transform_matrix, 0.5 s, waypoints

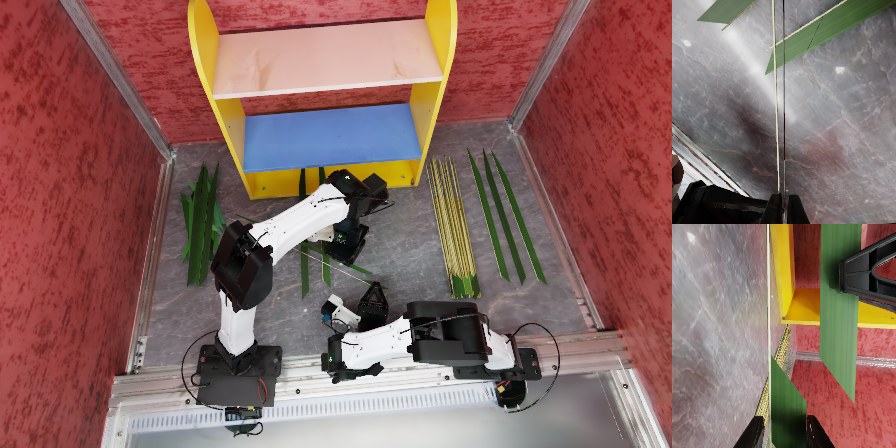R 151 -21 94, 97 -16 -19, 19 -5 98, 21. L 211 44 128, -20 -3 -98, 87 -46 -17, 2. Camera -150 47 968, 48 3 -88, 1 -100 -2
right matrix: 0.169 0.189 0.967 0.151 0.985 -0.053 -0.162 -0.021 0.021 0.981 -0.195 0.094; gripper: 0.021
left matrix: 0.443 0.873 -0.203 0.211 0.889 -0.457 -0.027 0.044 -0.117 -0.169 -0.979 0.128; gripper: 0.002

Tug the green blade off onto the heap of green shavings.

right matrix: 0.169 0.190 0.967 0.151 0.985 -0.050 -0.163 -0.021 0.018 0.980 -0.196 0.094; gripper: 0.000
left matrix: 0.447 0.865 -0.227 0.210 0.888 -0.460 -0.002 0.048 -0.106 -0.201 -0.974 0.141; gripper: 0.000
